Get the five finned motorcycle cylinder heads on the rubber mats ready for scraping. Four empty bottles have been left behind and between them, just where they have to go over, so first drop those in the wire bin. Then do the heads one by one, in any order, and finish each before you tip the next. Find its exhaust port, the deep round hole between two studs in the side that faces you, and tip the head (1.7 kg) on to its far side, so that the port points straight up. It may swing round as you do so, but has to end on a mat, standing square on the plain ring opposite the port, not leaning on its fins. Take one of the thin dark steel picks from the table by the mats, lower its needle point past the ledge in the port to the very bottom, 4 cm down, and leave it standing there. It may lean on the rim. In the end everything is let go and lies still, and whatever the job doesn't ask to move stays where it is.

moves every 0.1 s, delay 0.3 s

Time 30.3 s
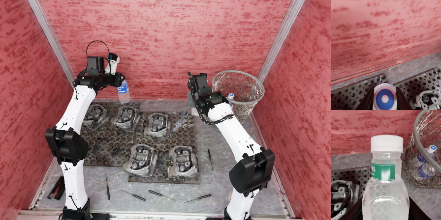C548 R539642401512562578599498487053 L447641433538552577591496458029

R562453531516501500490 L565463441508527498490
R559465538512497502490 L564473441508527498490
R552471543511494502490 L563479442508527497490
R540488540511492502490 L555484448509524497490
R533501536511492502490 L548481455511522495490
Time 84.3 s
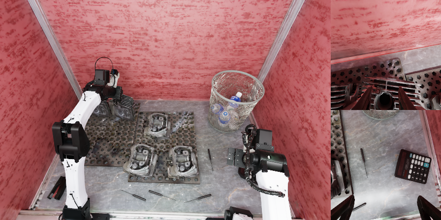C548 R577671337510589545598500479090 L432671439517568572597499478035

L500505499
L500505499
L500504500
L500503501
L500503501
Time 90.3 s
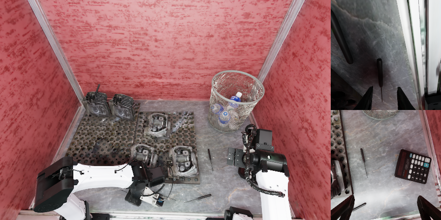C548 R577671337510589545598500479090 L467716312485599501465495406032

L510508504502500496500
L508505503502500496500
L507503503501500497500
L506502502
L506501502
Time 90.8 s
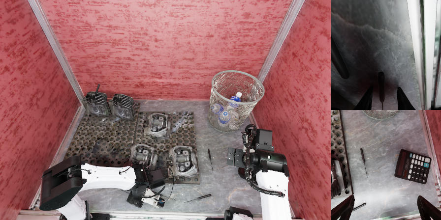C548 R577671337510589545598500479090 L468721313487599501466497406032

L506501502
L505500502
L505500502
L505500502
L505500502
L504500502
L503500501
hold
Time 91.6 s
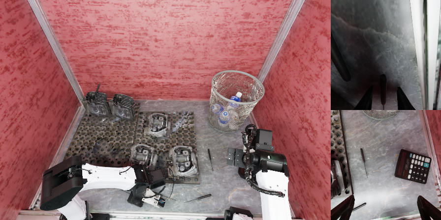C548 R577671337510589545598500479090 L469721313488599502466498406032

hold
hold
L501500500500500500468
L501500500500500500468
L499500499499500500488
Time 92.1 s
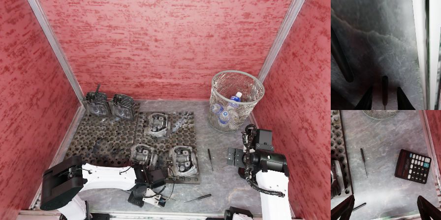C548 R577671337510589545598500479090 L470721313489599503466499406032

L498500499500500501492
L498500499500500501492
L498500499500500501492
L498486499
L498472499
L493449503502496497492
L488430507504492493492
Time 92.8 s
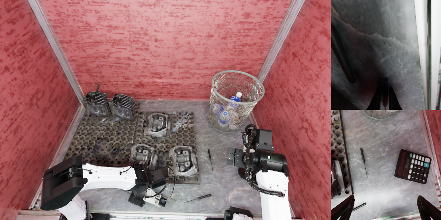C548 R577671337510589545598500479090 L470721314489599503466499406009

L476420515508486488492
L467421521509481486492
L461428528510477485492
L462433532511476484492
L467436539512475482492
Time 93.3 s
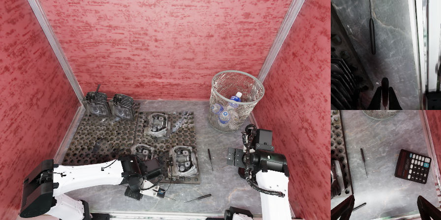C548 R577671337510589545598500479090 L468698318503600509477509403009

L471439544513475480492
L474443550514476479492
L479445553515477477492
L484446558517478476492
L489445563519478474492
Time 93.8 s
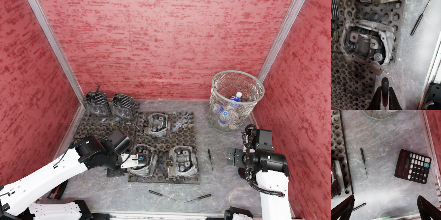C548 R577671337510589545598500479090 L456677334517595525513523404009

L492445568521478473492
L493446572522477473492
L494448577522476472492
L494447580524475472492
L495449585525475472492
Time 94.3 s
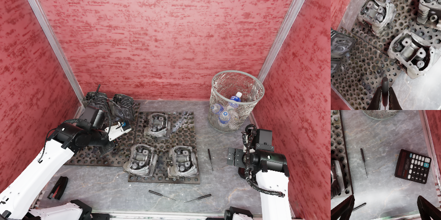C548 R577671337510589545598500479090 L446661359528582549555528422009

L495451587525474473492
L496454589526474473492
L495455591526474474492
L494458584526475477492
L493458577525477479492
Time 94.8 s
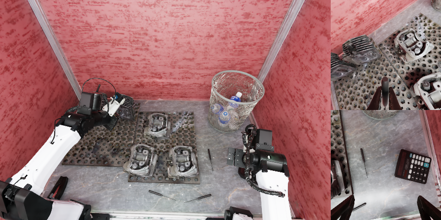C548 R577671337510589545598500479090 L445656385529567568581520445009

L492459560523481483492
L493458548521484486492
L493458531518489490492
L494460519516493493492
L495463510513496495492
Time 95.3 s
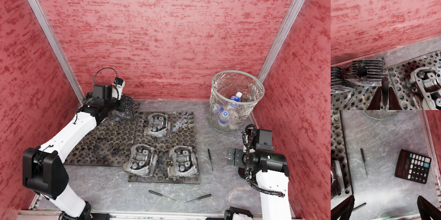C548 R577671337510589545598500479090 L446656412522552583595507470009

L495467507512497497492
L495469506511497498492
L495470506510497498492
L496472505509498498492
L497477503507499498492
